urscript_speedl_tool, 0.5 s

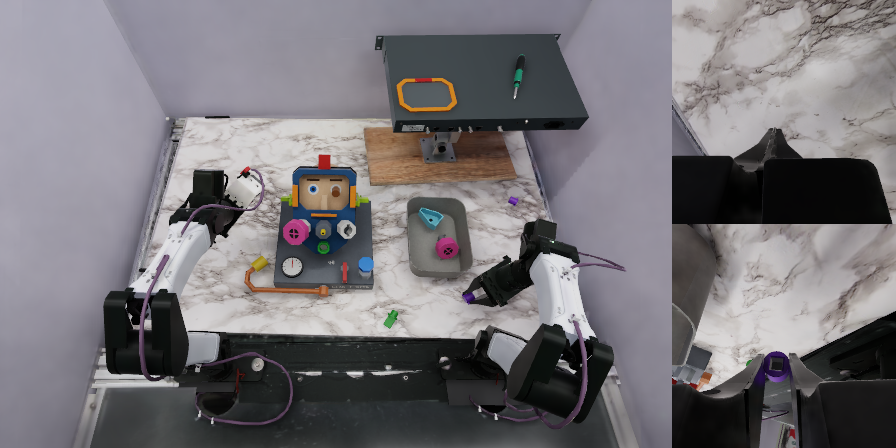R 329 877 310, -22 97 12, 49 22 -84, 19. L -276 843 495, 3 78 63, 76 39 -52, 0. Camera 956, 0 87 49, 100 -1 0

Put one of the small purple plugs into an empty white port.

speedl(in_tool([-0.043, -0.061, -0.023, 0.30, 0.10, -0.64]), a=5) # right
rq_move(240) # right
speedl(in_tool([0.000, 0.000, 0.000, 0.00, 0.00, 0.00]), a=5) # left
rq_move(255) # left
